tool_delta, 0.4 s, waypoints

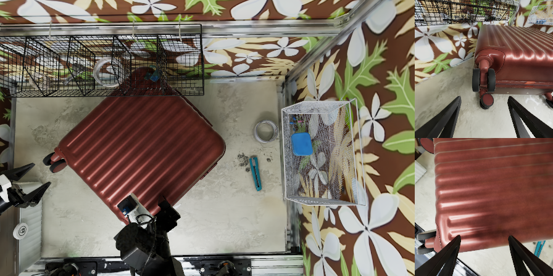R -161 652 -150, -31 84 44, 80 -2 60, 77. L -536 721 -66, 67 36 65, 71 -5 -71, 76. Camera 933, 0 100 7, 100 0 0

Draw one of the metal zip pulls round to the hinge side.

R507488502503497499499 L500500500500499500501
